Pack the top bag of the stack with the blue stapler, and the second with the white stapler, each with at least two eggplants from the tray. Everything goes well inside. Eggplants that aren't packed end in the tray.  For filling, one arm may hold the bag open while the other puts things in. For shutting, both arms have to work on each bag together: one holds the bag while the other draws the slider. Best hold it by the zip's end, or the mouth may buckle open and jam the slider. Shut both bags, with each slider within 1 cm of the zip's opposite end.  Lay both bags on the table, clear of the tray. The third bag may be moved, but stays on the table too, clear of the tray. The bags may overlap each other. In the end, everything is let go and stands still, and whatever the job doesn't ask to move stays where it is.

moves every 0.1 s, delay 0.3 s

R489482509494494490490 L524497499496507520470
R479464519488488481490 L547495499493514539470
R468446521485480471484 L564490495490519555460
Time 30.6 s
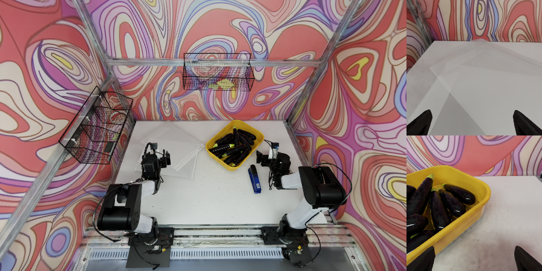C550 R593705390493533594600505506091 L439698382489535593599504511090

R462445514481475465489 L559482492492519563470
R462472494474473460485 L544479487495515563474
R463493480468471456490 L535481484496512562489
R465502468468468455484 L524484483496508554495
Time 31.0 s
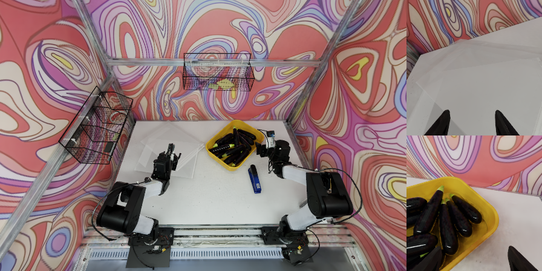C550 R586688399487537592598490518073 L458698381496537593593536490042

R466503464469465455489 L518484485497506547500
R469512460470462455485 L508486489499503535500
R470518459471460456490 L502487491499501527500
R470528462472458458489 L497489495500499517500
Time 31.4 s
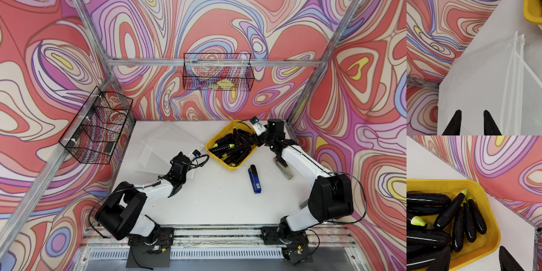C550 R571674400480559578578461549053 L475694376494536593556578473023

R469534466474456459494 L496488498501499510500
R469543473476457463500 L496488501502498505500
R469549477477457465500 L497488501502498503500
R474550483480462470500 L498489501502498502500
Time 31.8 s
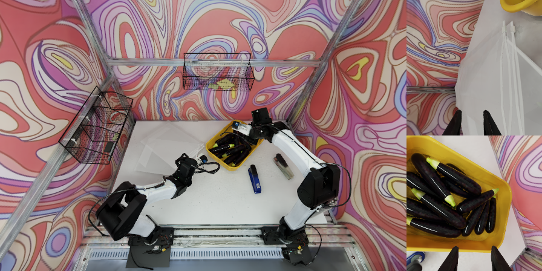C550 R557675394482582554534453582037 L477693373490536593533589469023

R477548487483466475500 L498489501
R485540489487473481500 L499490501
R489531491490478485500 L499493501
R494520492493485489500 L500498500
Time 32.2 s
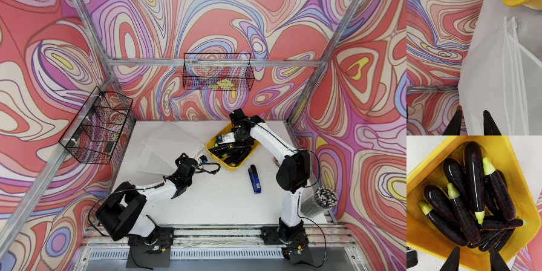C550 R544690391492595531484468594035 L477692373488535593531590470023

R497513493495489492500
R500507493496493494500
R502503494497495495500
R502502494497496496500
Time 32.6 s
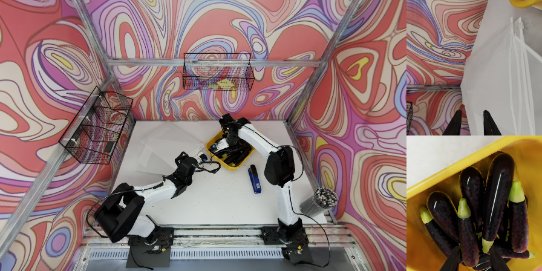C550 R538700391498597522463479590035 L476690374486534593531591471023

R502503493497497496500
R502503493496498496500
R502503493496498497500
R502503494497498497500
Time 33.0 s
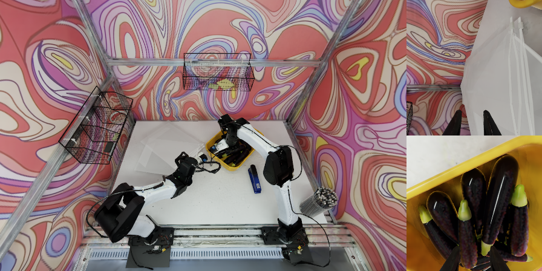C550 R538700391499597522459479589035 L477690373486534593530591471023

R502503494497499498500
R502502496
R501501498
hold
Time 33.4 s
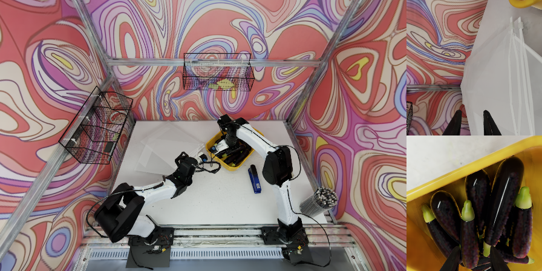C550 R538701390501598520458482589035 L477690373486534593530591471023

hold
hold
hold
hold
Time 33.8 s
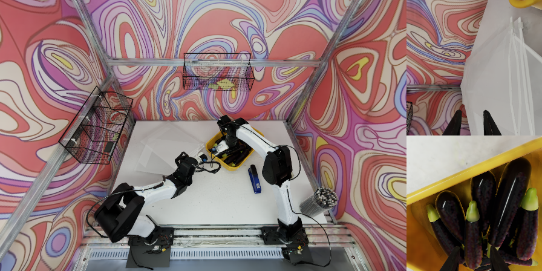C550 R539701389502598518457484589035 L477690373486534593530591471023

hold
L508518503
L516535506500501500500
L520547507
L519547506
L515531506503499496500
L513520507505499495500
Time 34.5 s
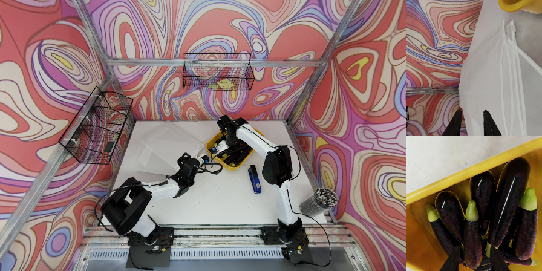C550 R539701389502598519457484589035 L480697375487536593528591469023

L508509507505498495500
L506504506505498495500
L504499505504498496500
L503497504503498496500
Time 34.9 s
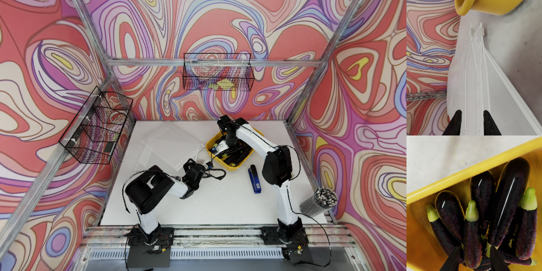C550 R539701389502598519457484589035 L485711375488537592526591466023

L502498503502498497500
L501499502502499498500
hold
hold
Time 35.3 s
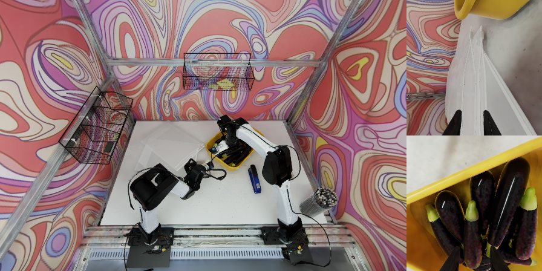C550 R539701389502598519457484589035 L486711376489536593528591469023

hold
hold
hold
hold
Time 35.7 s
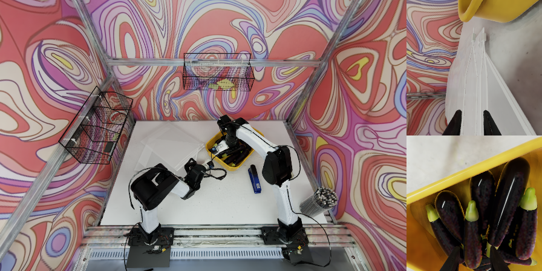C550 R539701389502598519457484589035 L486711377489534593530591470023

hold
L495502508500499500517
L490503515500498500517
L490503517500498500514
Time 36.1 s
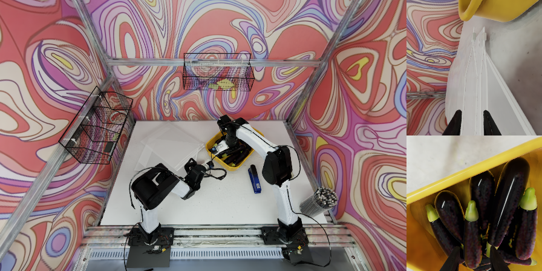C550 R538701389502598519457484589035 L486711377488534593530591471023

L491501516500499500506
L494503515
L494506516499503501500
L491508518499503501500
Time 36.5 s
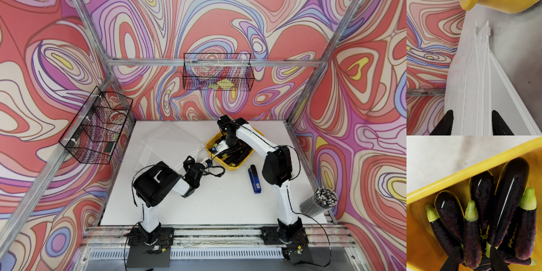C550 R538701389502598519457484589035 L483712380485534593532591472043

L490507518499504501500
L494504516500504501500
L496501514500504501500
L501500509500504501500
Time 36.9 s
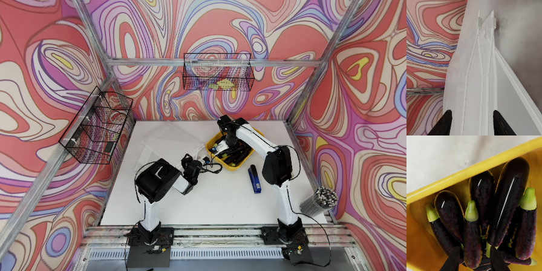C550 R538701389502598519457484589035 L480714384484534592532591472045

L502500506499504501500
L503503503499504501487
L503506501499503501487
L503509500499503501477
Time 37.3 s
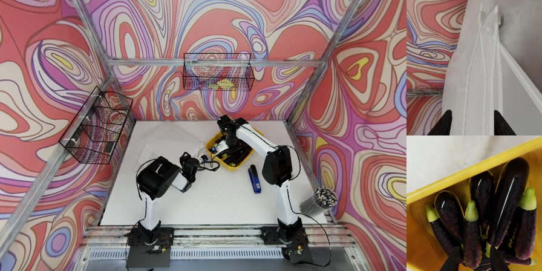C550 R538701389502598519457484589035 L478715388484534593532591473045

L504510499499503501484
L504509498499503501481
L504508498500502501489
L503507498500502501490
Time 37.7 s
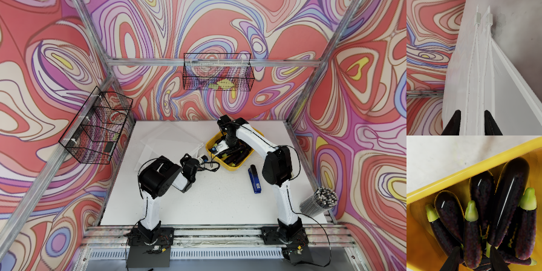C550 R538701389502598519457484589035 L478717388485534593532590472021

L503507497
L502507497498502501500
L502508497497502502500
L502509497497503502500
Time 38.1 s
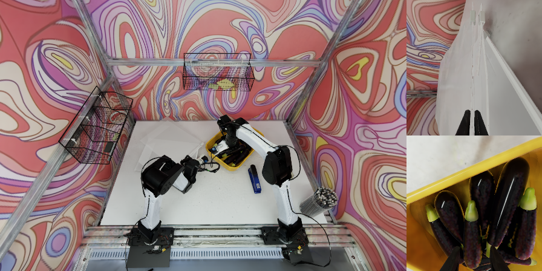C550 R538701389502598519457484589035 L478718388485532593533591474004

L502509496496503502498
L502509497496503502498
L501509496496502502498
L500508496497502502498
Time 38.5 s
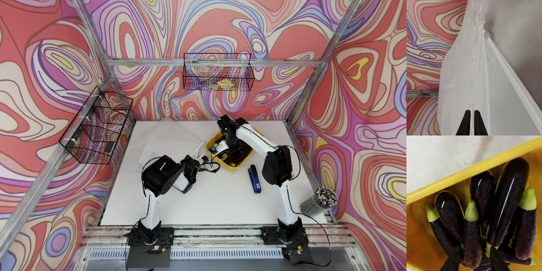C550 R538701389502598519457484589035 L479717388485532594533591475003

L500508497497502502498
L500508497497502501498
L500508497497501501498
L500507497497501501498
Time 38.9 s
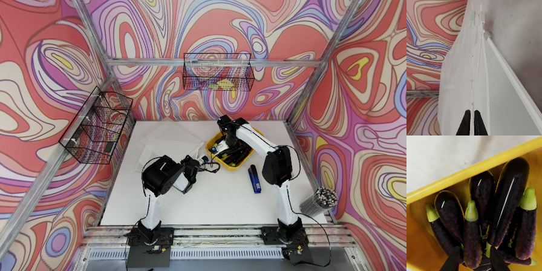C550 R538701389502598519457484589035 L479717388485532594532591474003

L499507497
L499507497
L499506497
L499506497
L499506497
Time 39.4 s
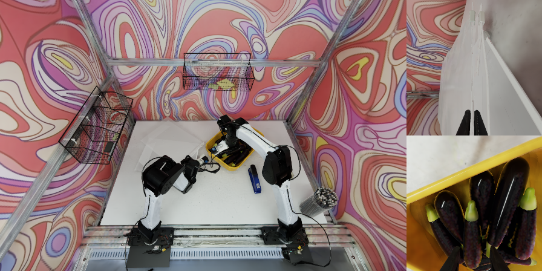C550 R538701389502598519457484589035 L479718388485532594531591474003

L499504498
L499504498
L499504498
L499504498
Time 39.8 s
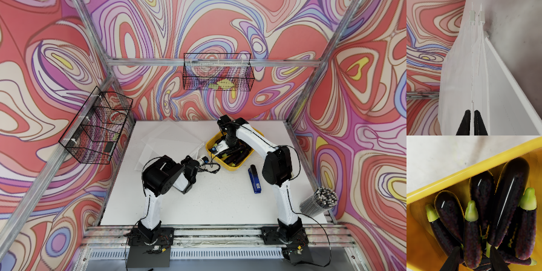C550 R538701389502598519457484589035 L479718388486532594531591473003

L499504498
L499503499
L499503499
L499503499
L499504498
L499503498
L497490486
L496477473
L495469459
L496460458502498498498
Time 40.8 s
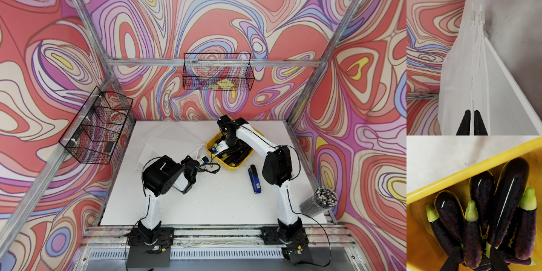C550 R538701389502598519457484589035 L479718388486533594531591473003

L498462456505497497498
L498463456508495497498
L502469455509494497498
L506472456509493496498
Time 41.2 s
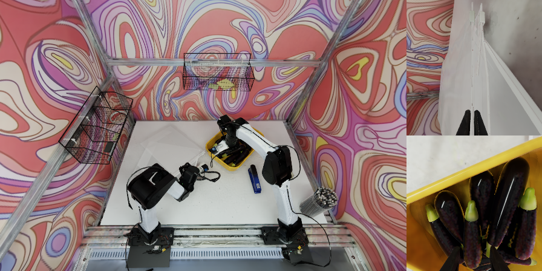C550 R538701389502598519457484589035 L479715372491541591526589463003

L512477462510492495498
L517483466510491494498
L518492475510490494498
L522498483510490492498
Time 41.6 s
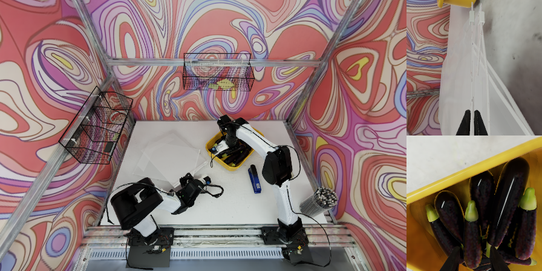C550 R538701389502598519457484589035 L483713354494542591522589461003

L520501492510491491498
L518504496509493491498
L515500500507495491498
L514498502505497492498
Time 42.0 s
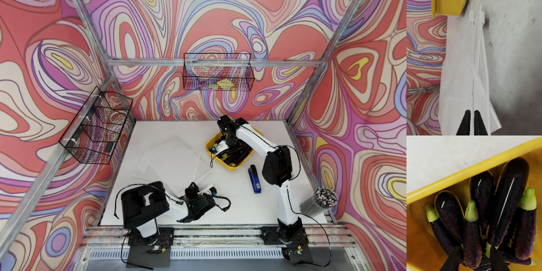C550 R538701389502598519457484589035 L489717344491539592521591464003

L511490504503498492518
L509485506503499492518
L508482507502500492535
L507478507503500492523
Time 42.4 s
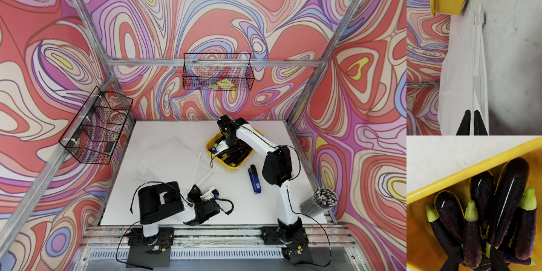C550 R538701389502598519457484589035 L491720342487534593523592470005

L507477508503500492515
L507481507503500494500
L507482507503500495500
L508483506504500495500
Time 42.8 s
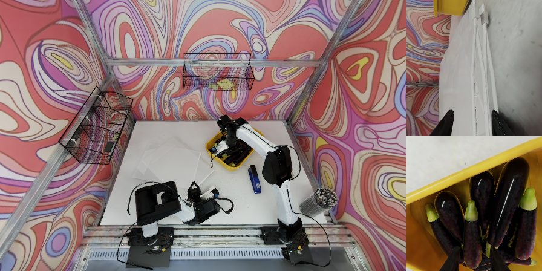C550 R538701389502598519457484589035 L491719342488535593525592469042

L508483506504499494500
L507483506505499494500
L508483506505499494500
L507483506505499495500
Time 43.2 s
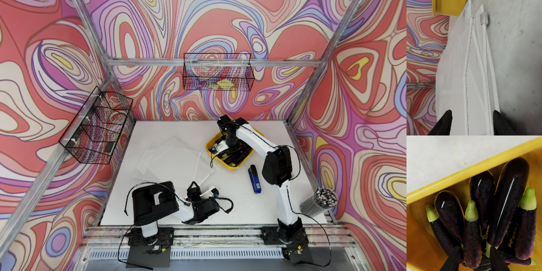C550 R538701389502598519457484589035 L491718342489537592525591467044

L506485506505499495500
L506487505504499495500
L505490504504499496500
L503493503503498498500
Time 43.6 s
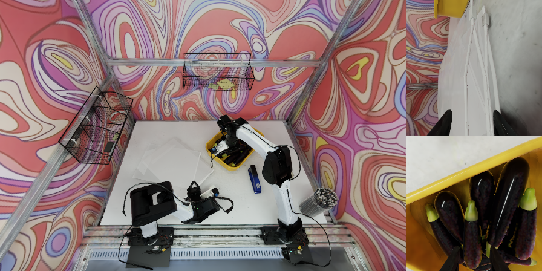C550 R538701389502598519457484589035 L491717343490537592525591467045

L502495502502498499500
L500496502
L497499500
L496501499
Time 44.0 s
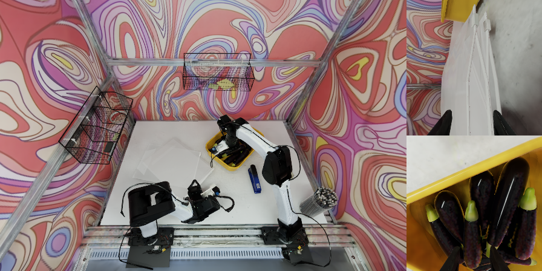C550 R538701389502598519457484589035 L493715344491535593529591469045

L497501499
L498501499
hold
hold
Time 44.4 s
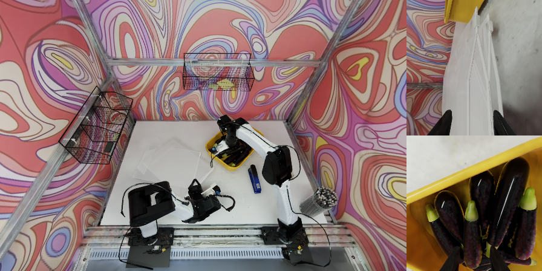C550 R538701389502598519457484589035 L493714344490534593529591470045

hold
L509499492
L516497484
L519492477500501500489
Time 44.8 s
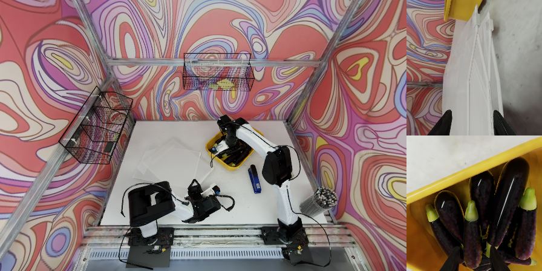C550 R538701389502598519457484589035 L492714344489534593529591470045

L514491473500500502489
L501492475499498505484
L494491478499498506490
L489495484499497507493
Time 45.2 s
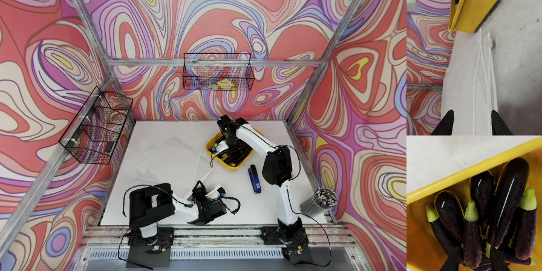C550 R538701389502598519457484589035 L500710340493533594534590471037

L487497489500498507500
L489500494500498507500
L491502496500499506500
L495503498500500505500
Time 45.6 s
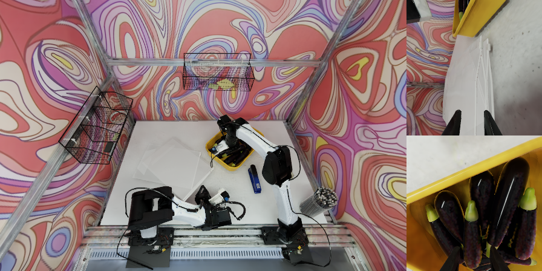C550 R538701389502598519457484589035 L502706334492534594535589471024

L497504498500501505500
L498503498500501505500
L498503498500501505500
L498503498500501504500
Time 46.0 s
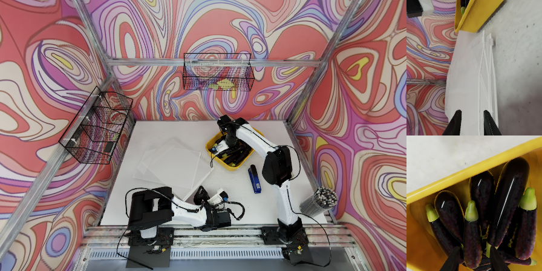C550 R538701389502598519457484589035 L501706333490534594534590471023

L498503499
hold
hold
hold
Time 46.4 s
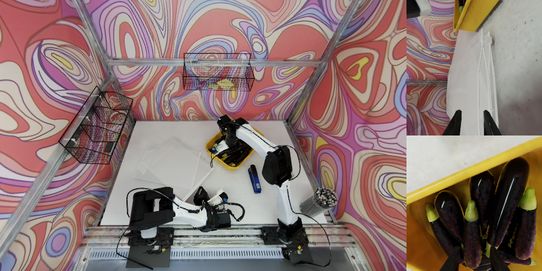C550 R538701389502598519457484589035 L500706332489534594531590471023

R504513504495500496504 L495506507500499501500
R509525507490500493500 L492511514
R510534506489500492500 L491513517500498501500
R514538499489500492500 L493511519
R515528495492500494500 L501506514
R511518497496499497500 L503504510
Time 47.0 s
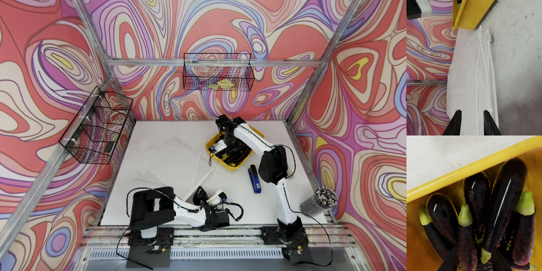C550 R537705392503599516457487589038 L498709334488533594529591471023

R508511498498499498500 L502504510
R507509498 L498506511
R505504500499499499482 L495507513
R506503499499500499482 L497506513499500497500
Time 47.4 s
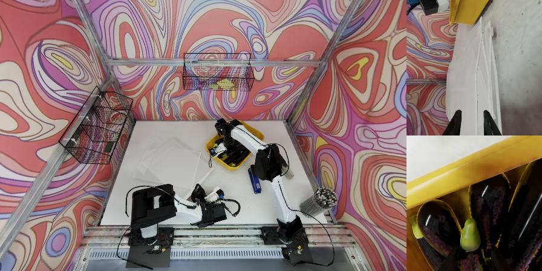C550 R540714391508599509457496590038 L496711338487533594529592472023

R506503499499500499490 L501504511499501496500
R506503499499500499493 L503503508498501496500
R505502499499500499494 L502504508498502496500
R504501499499500499494 L500504509497502496500
